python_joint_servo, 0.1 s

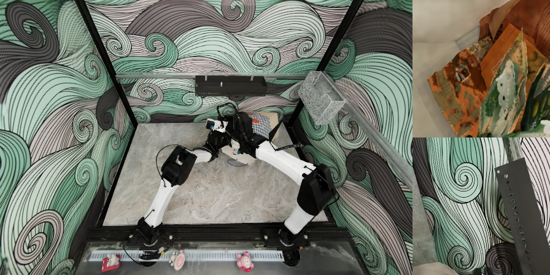R joints 35 98 81 3 7 -65, 449 -10 333, 87 45 -22, 36 -25 90, 4. L joints -36 137 94 44 21 95, 492 -142 189, 52 -85 1, 8 3 -100, 11. Camera -153 60 887, 65 0 -76, 0 -100 0
right.servo_j([0.603, 1.702, 1.420, 0.058, 0.128, -1.140])
right.gripper.move(0.004)
left.servo_j([-0.633, 2.396, 1.637, 0.768, 0.375, 1.661])
left.gripper.move(0.011)

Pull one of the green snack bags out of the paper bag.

right.gripper.move(0.000)
left.servo_j([-0.638, 2.351, 1.577, 0.823, 0.361, 1.643])
left.gripper.move(0.008)
